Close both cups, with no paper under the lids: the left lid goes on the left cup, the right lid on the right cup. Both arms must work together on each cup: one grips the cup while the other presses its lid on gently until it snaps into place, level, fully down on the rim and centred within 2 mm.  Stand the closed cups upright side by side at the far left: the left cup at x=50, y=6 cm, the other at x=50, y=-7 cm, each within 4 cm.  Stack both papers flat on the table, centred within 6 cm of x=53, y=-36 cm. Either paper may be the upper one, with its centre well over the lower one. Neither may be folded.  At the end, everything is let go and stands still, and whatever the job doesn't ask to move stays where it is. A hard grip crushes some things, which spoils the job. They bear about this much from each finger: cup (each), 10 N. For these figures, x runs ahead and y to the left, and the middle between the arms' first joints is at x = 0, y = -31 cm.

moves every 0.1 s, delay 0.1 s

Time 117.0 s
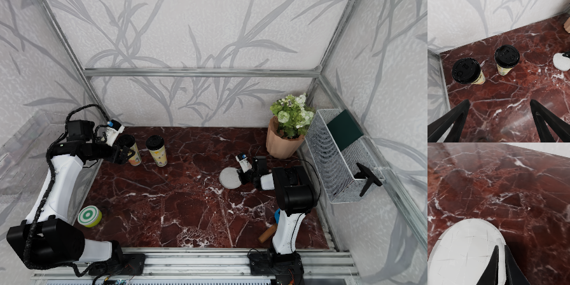C550 R533720390458565563584502554010 L409657377530573561590499457094

R501490507504500501492
R500491506504500501492
R500491505503500501492
R499492504503499501492
R499493503
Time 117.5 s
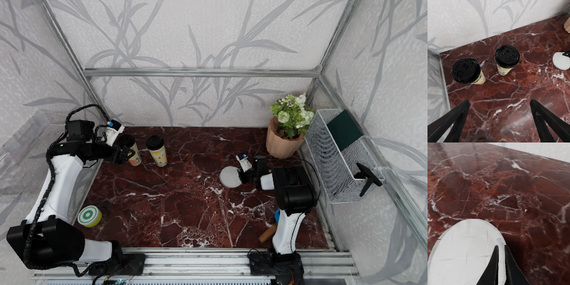C550 R534720391459564565584500553010 L409657377530573561590499457094

R499493503
R498494502
R498495501
R498496500
R499497500
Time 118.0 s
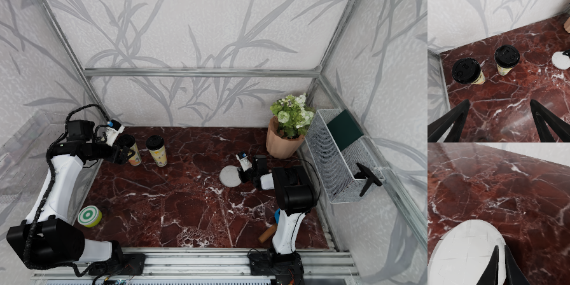C550 R533719392458563565584500554010 L409657377530573561590499457094

R499497500
R500497500
R500498500
R500498500
hold
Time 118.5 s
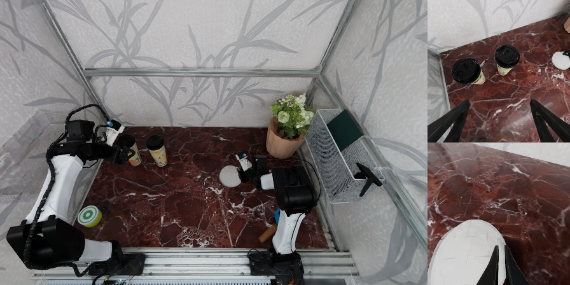C550 R533718392457562565584500554010 L409657377530573561590499457094

hold
hold
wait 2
R498500504
R494500509
R486500519
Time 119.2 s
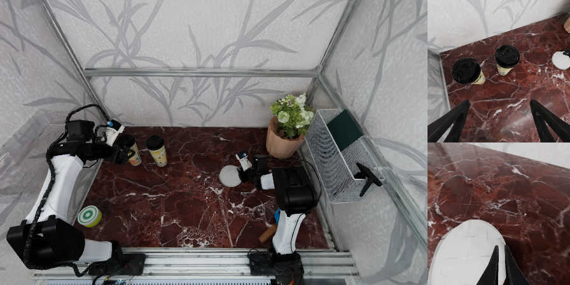C550 R533717393457561566584500554010 L409657377530573561590499457094

R480503527
R473511529495501499492
R472519527492502499492
R482523516491503499492
R483523516491504498492
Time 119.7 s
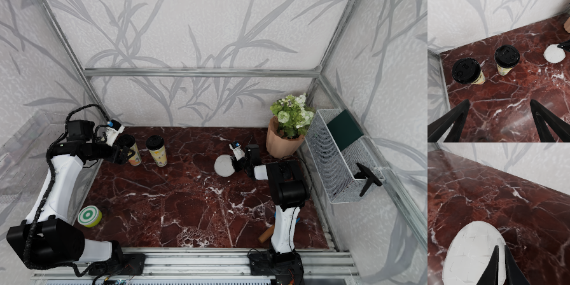C550 R523712407455557569582497557009 L409657377530573561590499457094

R482524519490504498492
R484523516491503498492
R482522518492503498492
R481524518491503498492
R485525515491503498492
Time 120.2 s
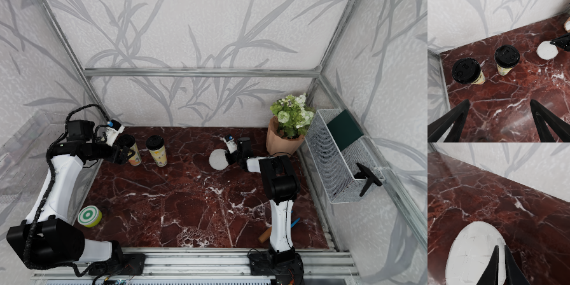C550 R516711417456558569583497556009 L409657377530573561590499457094

R484525514491503498492
R485527512491503498492
R488528510491503498492
R491529504492503498492
R497530496491503498514
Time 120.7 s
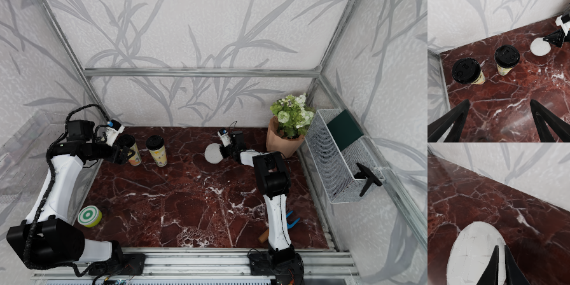C550 R510711425456558568583498555009 L409657377530573561590499457094

R499529495492503498505
R499525495493502498500
R499521495494502498495
R499511496494502498500
R499502496494502498500
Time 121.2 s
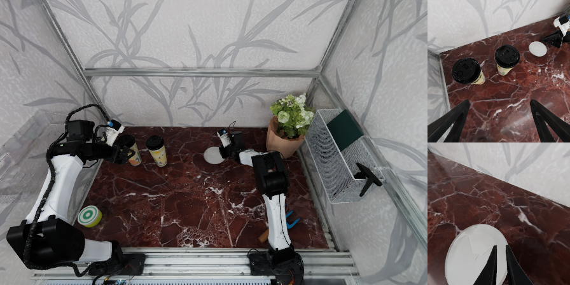C550 R510713425457560567584498555014 L409657377530573561590499457094

R500487494494502499508
R501474492495502499508
R505462486494502497531
R508454484493502496527
R511456480490502494527
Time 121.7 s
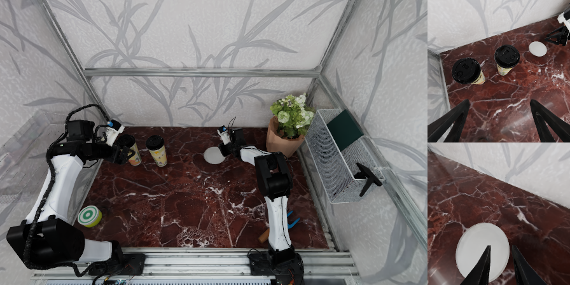C550 R511705423458563565584500555040 L409657377530573561590499457094

R514465477486501491513
R514483476484501490507
R513496477484501491500
R510509479486501492500
R508513484489501494500
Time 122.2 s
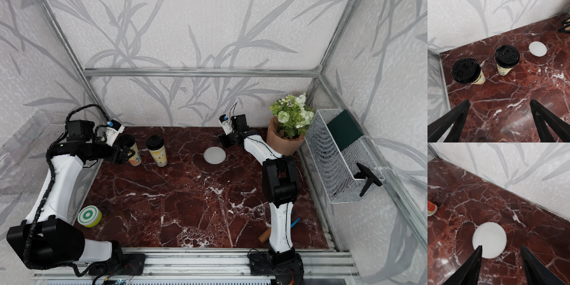C550 R513689418461571558584500555060 L409657377530573561590499457094

R506511489493501495500
R505506494496501496500
R504504496498501497500
R503503497498501497500
R502502498
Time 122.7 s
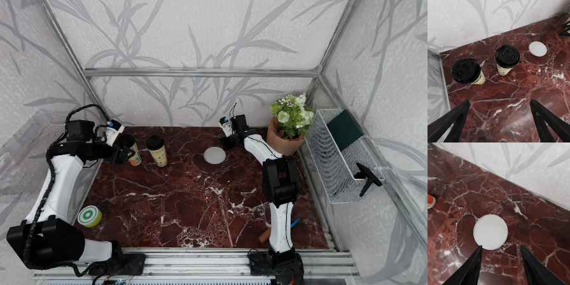C550 R514691416464575555584501554060 L409657377530573561590499457094

R502500499
hold
hold
hold
hold
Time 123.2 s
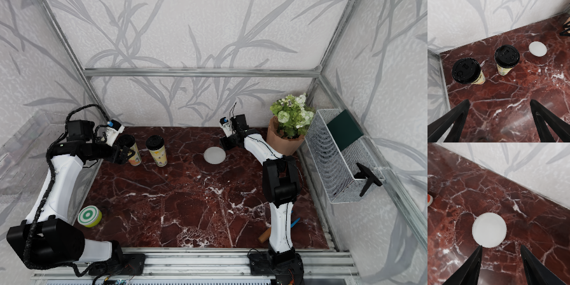C550 R515691415466577554584500554060 L409657377530573561590499457094

hold
hold
hold
hold
hold
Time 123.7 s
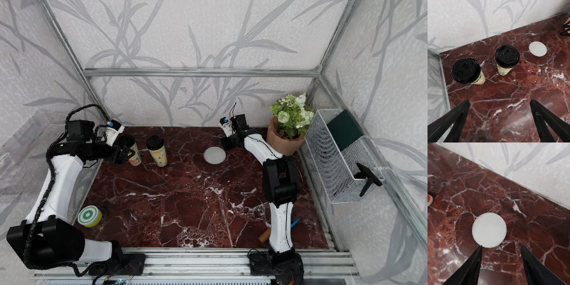C550 R515691415466577554584500554060 L409657377530573561590499457094

hold
hold
hold
hold
hold
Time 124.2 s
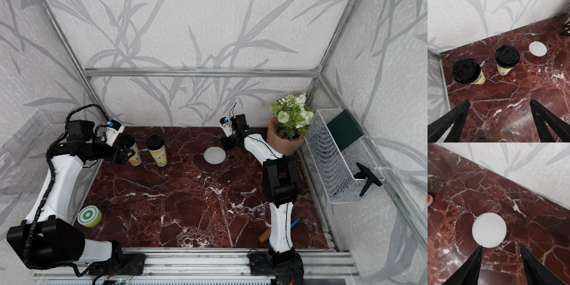C550 R515691415466577554584500554060 L409657377530573561590499457094

hold
hold
hold
hold
hold
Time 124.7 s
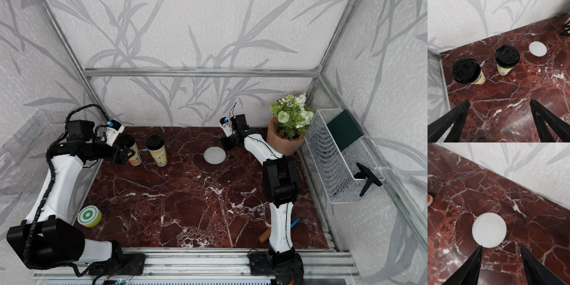C550 R515691415466577554584500554060 L409657377530573561590499457094

done
